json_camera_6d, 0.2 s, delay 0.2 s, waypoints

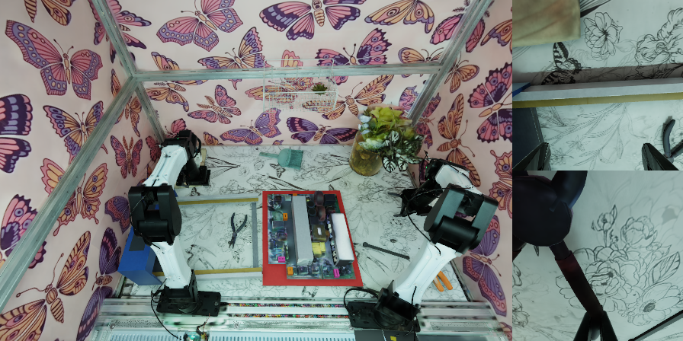R 558 162 915, -12 65 75, 17 76 -63, 9. L -226 57 939, 4 53 85, 100 -1 -4, 74. Camera 885, -4 -63 -77
{"right": {"position": [0.558, 0.162, 0.915], "rotation": [0.979, -0.053, 0.198, 0.169, 0.758, -0.630], "gripper": 0.009}, "left": {"position": [-0.226, 0.057, 0.939], "rotation": [0.014, -0.850, 0.526, 0.999, -0.009, -0.041], "gripper": 0.074}}

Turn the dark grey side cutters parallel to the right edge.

{"right": {"position": [0.581, 0.151, 0.888], "rotation": [0.758, -0.459, 0.463, 0.651, 0.569, -0.502], "gripper": 0.000}, "left": {"position": [-0.226, 0.057, 0.939], "rotation": [0.012, -0.853, 0.522, 0.999, -0.007, -0.034], "gripper": 0.074}}
